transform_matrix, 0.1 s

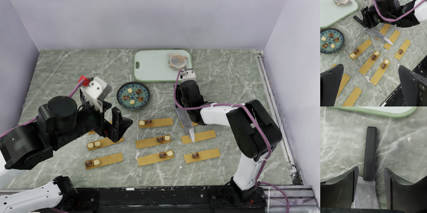R 418 -128 54, 83 12 -54, 17 -99 3, 41. L 168 99 351, 67 -67 -32, -67 -73 13, 88. Camera -179 6 955, 52 -3 -85, -2 -100 3
right matrix: 0.528 0.168 0.833 0.418 0.116 -0.985 0.125 -0.128 0.841 0.031 -0.539 0.054; gripper: 0.041
left matrix: 0.326 -0.671 0.666 0.168 -0.127 -0.730 -0.672 0.099 0.937 0.135 -0.323 0.351; gripper: 0.088

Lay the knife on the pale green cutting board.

right matrix: 0.470 0.123 0.874 0.421 0.066 -0.992 0.105 -0.125 0.880 0.008 -0.475 0.062; gripper: 0.040
left matrix: 0.326 -0.671 0.666 0.168 -0.126 -0.729 -0.672 0.099 0.937 0.135 -0.322 0.351
